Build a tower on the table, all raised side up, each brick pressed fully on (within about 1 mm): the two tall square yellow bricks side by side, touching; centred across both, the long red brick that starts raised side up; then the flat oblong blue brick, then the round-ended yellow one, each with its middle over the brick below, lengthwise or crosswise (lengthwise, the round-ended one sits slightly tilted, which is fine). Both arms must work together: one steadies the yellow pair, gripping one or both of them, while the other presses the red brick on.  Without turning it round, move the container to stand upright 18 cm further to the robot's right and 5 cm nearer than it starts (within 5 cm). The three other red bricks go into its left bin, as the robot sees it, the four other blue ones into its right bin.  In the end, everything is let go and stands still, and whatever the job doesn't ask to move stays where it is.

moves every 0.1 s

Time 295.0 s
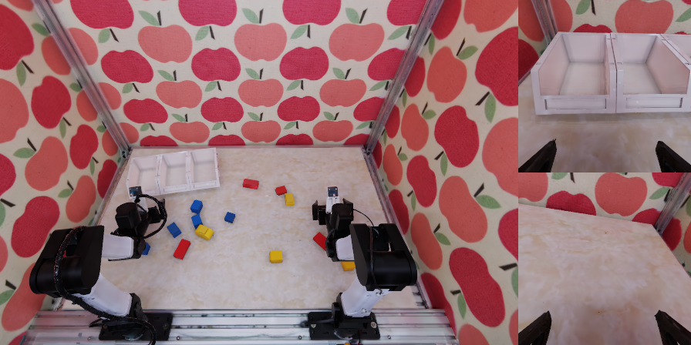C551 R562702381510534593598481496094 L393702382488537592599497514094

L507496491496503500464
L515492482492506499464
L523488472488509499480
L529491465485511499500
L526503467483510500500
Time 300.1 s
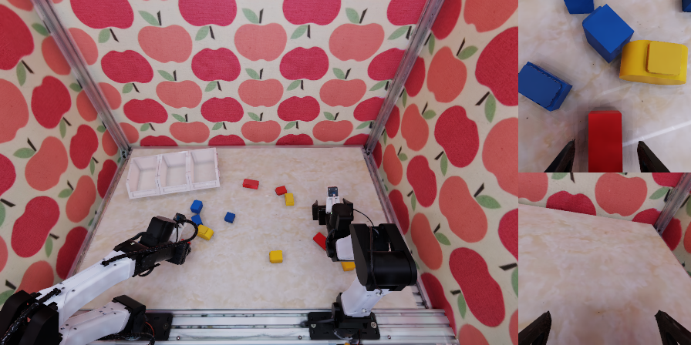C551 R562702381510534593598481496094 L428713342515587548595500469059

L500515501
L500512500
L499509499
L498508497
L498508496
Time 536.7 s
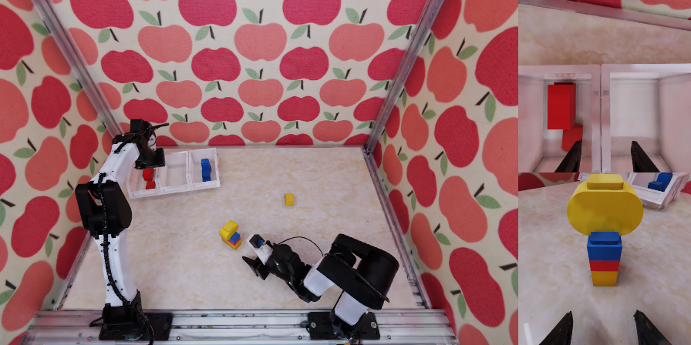C551 R488709335426539555559499581056 L392693421493588546599500515047

hold
L501502499
L501503497
L501503497
L501503497
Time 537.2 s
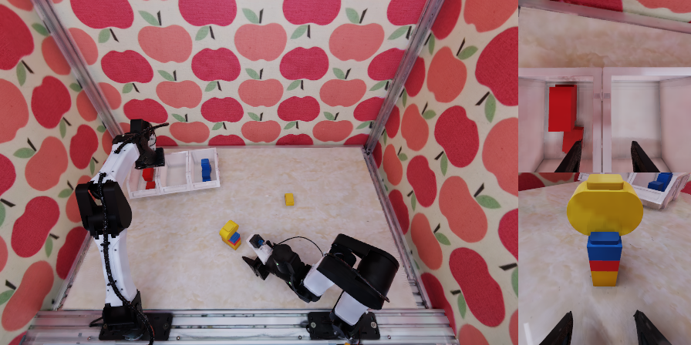C551 R488709335426539555559499581056 L392693422493588547599500516047

L501502498
hold
hold
hold
L500507501
L499514503
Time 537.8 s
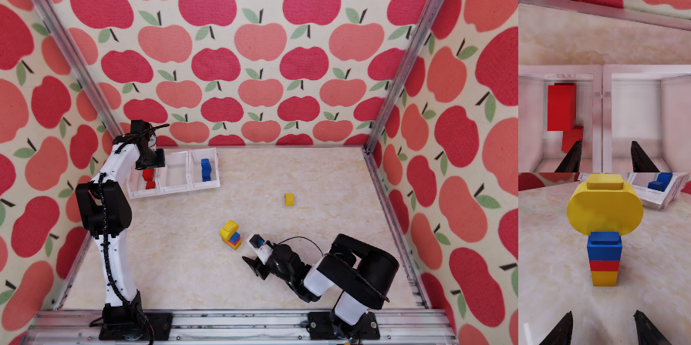C551 R488709335426539555559499581056 L392695421493589546599500516047

L499517504
L498515506
L498513507
L498511507
L498511506
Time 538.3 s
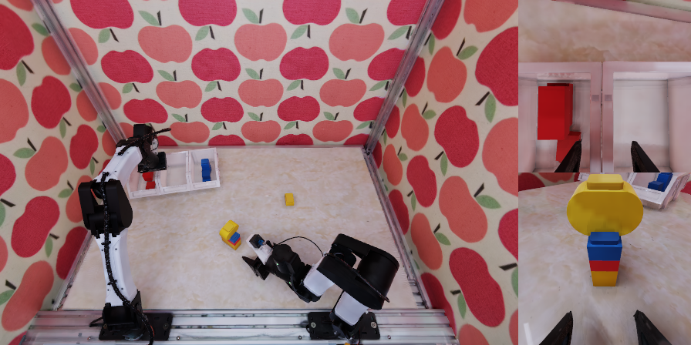C551 R488709335426539555559499581056 L392700422493589545599500516047

L498511505
L498512505
L498512505
L498509504
L498506503
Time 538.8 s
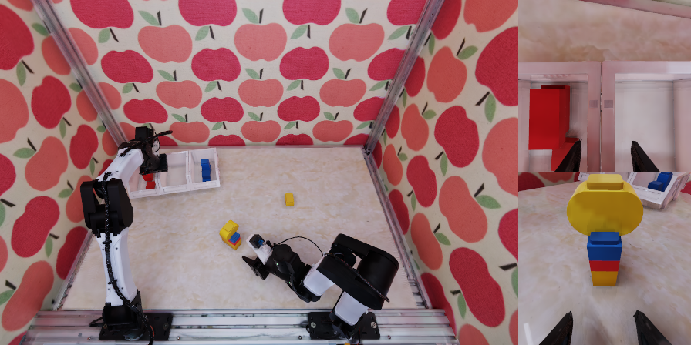C551 R488709335426539555559499581056 L392703423493589546599500516047

L498503503
L498502503
L498503502
L498503502
L498502502
L499501501500500500461
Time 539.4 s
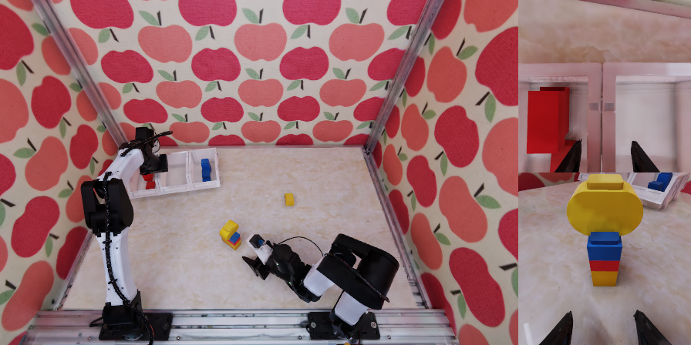C551 R488709335426539555559499581056 L392704423493589546599500516038

L499500501500500500461
L500499501500500500480
L501498501500500500487
L501499501500500500487
L501498501500500500487
L501498501
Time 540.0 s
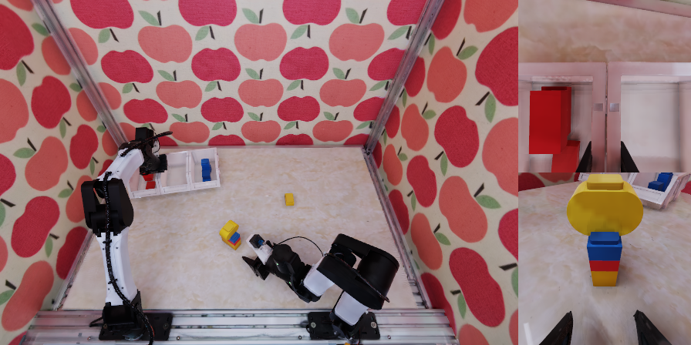C551 R488709335426539555559499581056 L391704423492589545599500516022

hold
hold
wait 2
L501494499
L501489499
L501485499
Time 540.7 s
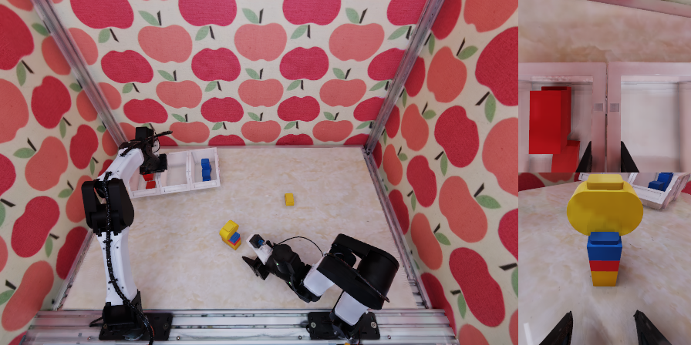C551 R488709335426539555559499581056 L391704423492589545599500517022

L501480499
L514477497
L527474495
L538475493504500500490
L549474490504501500490
